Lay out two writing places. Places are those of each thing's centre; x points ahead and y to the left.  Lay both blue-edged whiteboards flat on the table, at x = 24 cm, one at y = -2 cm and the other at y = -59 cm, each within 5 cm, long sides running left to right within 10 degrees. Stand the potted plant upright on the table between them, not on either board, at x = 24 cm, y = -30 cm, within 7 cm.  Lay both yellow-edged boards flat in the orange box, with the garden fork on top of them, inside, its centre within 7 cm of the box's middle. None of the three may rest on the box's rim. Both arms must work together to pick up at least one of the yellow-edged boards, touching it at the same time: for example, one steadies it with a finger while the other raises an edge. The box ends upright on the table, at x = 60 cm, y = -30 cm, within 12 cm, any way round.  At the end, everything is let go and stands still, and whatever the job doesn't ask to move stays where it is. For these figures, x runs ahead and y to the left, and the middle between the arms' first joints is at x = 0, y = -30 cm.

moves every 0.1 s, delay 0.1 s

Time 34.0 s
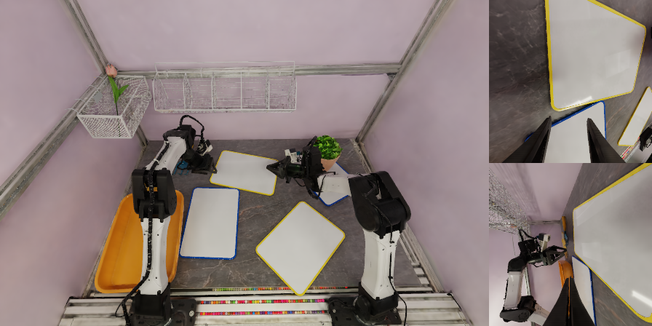C551 R523673386413530539528595491000 L462685387545589511588458478048

L501496501
R500503500 L502500502
R500503500 L502501502
R500503500 L501501502
R500504500 L501503501
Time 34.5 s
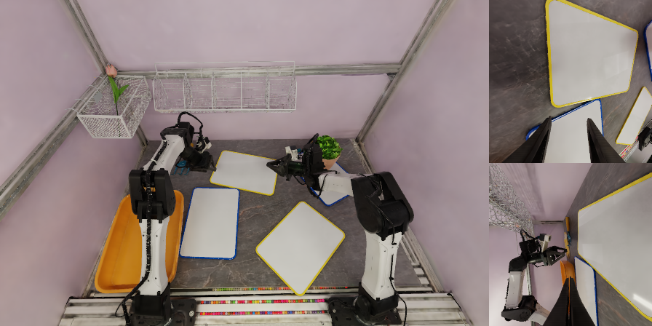C551 R523671386413528539528596492000 L462683387545588512588458478048

R500505499 L501504501
R500505499 L501504501
R500506499 L500504501
R500507499 L500504501
R500506499 L500504500
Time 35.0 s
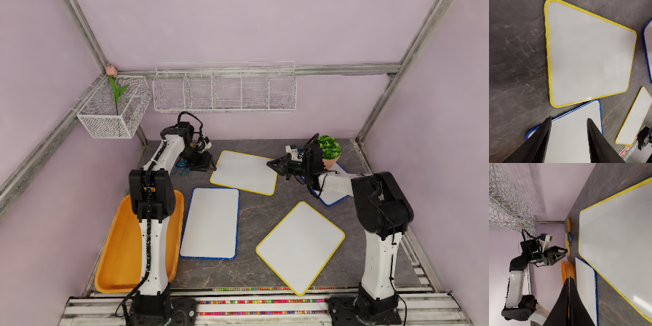C551 R523671386412528540527596493000 L462682387546588512588458477048

R500506499 L500505500
R500506499 L500505500
R504512498496503492514 L501505503501499500500
R508517497494506485508 L502505506503498500500
R511520496492508478515 L503506508504497499500
R514515496492509474509 L503507508505496499500
R513506497494506472518 L504503510506495498500
R512501498496504471511 L505498512508495498500
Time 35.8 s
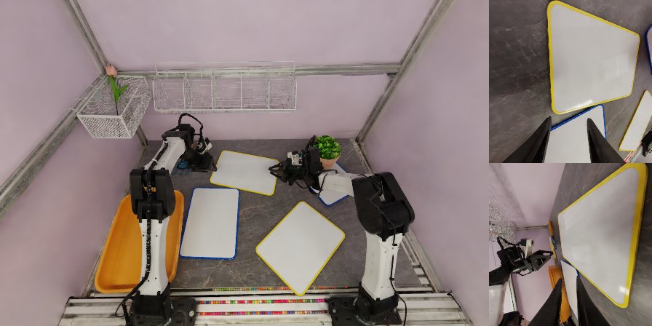C551 R527682385425551541547586480024 L463688389546588515588458478048

R514503496495501471510 L506491514509495498500
R516508493494500470505 L507487515510496498500
R515511491493498471500 L506485514511496498500
R514513490493497473500 L505485512510496498500
R512517489492497476500 L505485510509497498500
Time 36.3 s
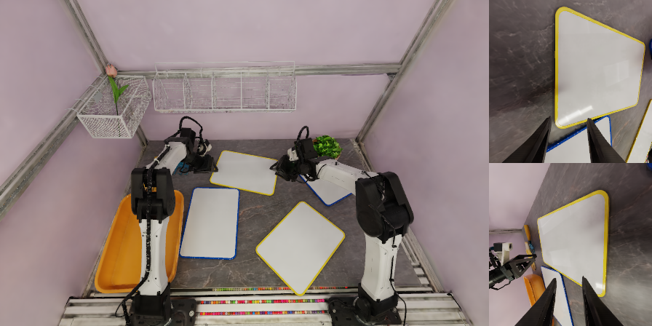C551 R530682386444573540571567479033 L463692392546586522588457480048

R510519489492498482500 L505483509508498499500
R509519489492498485500 L505483507507498499500
R507516491493497486500 L505484505506498499500
R506512494494497485500 L505485505506498499500
R504511494494496485500 L505486505506498499500
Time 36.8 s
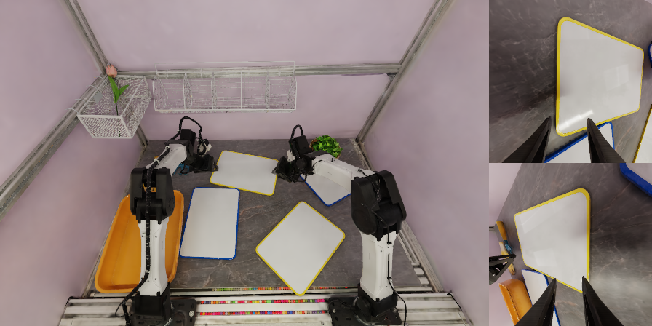C551 R533687384456584534582552477033 L463692395547584526588457480048

R504510493494496487500 L505485504506498499500
R504508492495497490500 L505484503505498499500
R504506492496499493500 L505482503505499499500
R503503494497499495500 L505481503505499499500
R501502495498499496500 L505481502505499499500
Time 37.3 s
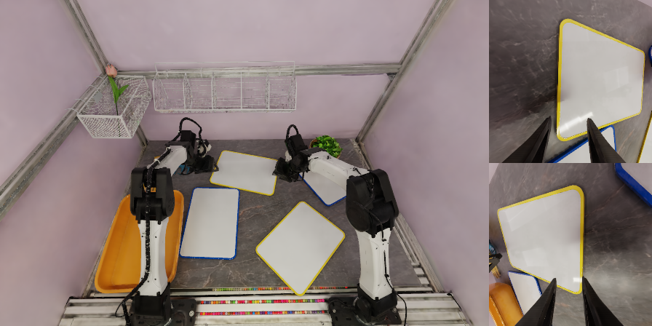C551 R534689384463588530587544478033 L463693395547584528588457480048

R500502496498499497500 L505481501504499499500
R499501497 L504483502504500500500
R499501498 L502490502
L500498501
L499503499
